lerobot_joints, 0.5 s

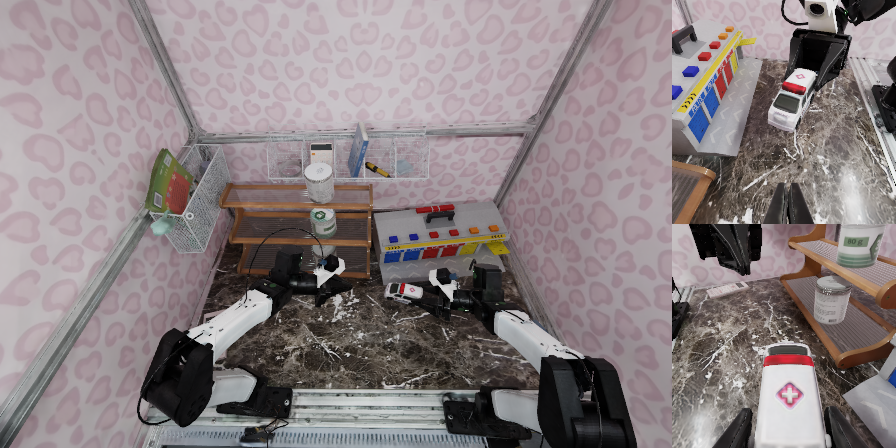R joints 2 73 33 -2 -68 -39, 264 -138 165, 24 94 -25, 97 -25 -4, 44. L joints -22 72 42 -3 54 26, 256 59 203, 16 -93 -33, -98 -19 5, 0. Camera -133 25 898, 66 9 -74, 8 -100 -5
{"right_j1.pos": 1.9, "right_j2.pos": 72.9, "right_j3.pos": 32.5, "right_j4.pos": -2.3, "right_j5.pos": -68.0, "right_j6.pos": -38.7, "right_grip.pos": 49, "left_j1.pos": -21.7, "left_j2.pos": 72.5, "left_j3.pos": 42.1, "left_j4.pos": -2.7, "left_j5.pos": 53.5, "left_j6.pos": 25.6, "left_grip.pos": 0}

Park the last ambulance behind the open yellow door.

{"right_j1.pos": -10.7, "right_j2.pos": 71.9, "right_j3.pos": 25.0, "right_j4.pos": 11.6, "right_j5.pos": -63.6, "right_j6.pos": -32.3, "right_grip.pos": 0, "left_j1.pos": -25.0, "left_j2.pos": 68.3, "left_j3.pos": 40.6, "left_j4.pos": -0.5, "left_j5.pos": 34.9, "left_j6.pos": 14.9, "left_grip.pos": 0}
